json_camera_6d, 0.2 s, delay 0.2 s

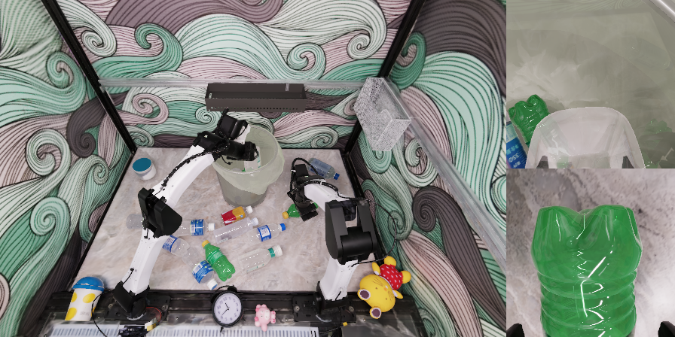R 201 164 950, 12 45 88, 42 78 -46, 91. L -9 -56 887, 51 10 85, 86 4 -52, 53. Camera 879, 0 -64 -76
{"right": {"position": [0.201, 0.164, 0.950], "rotation": [0.898, -0.430, 0.098, 0.424, 0.780, -0.460], "gripper": 0.091}, "left": {"position": [-0.009, -0.056, 0.887], "rotation": [0.084, -0.995, 0.061, 0.856, 0.041, -0.515], "gripper": 0.053}}

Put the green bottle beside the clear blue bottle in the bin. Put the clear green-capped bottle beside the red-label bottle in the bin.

{"right": {"position": [0.202, 0.166, 0.958], "rotation": [0.894, -0.436, 0.101, 0.431, 0.779, -0.456], "gripper": 0.090}, "left": {"position": [0.000, -0.043, 0.905], "rotation": [0.166, -0.985, 0.038, 0.858, 0.126, -0.497], "gripper": 0.047}}
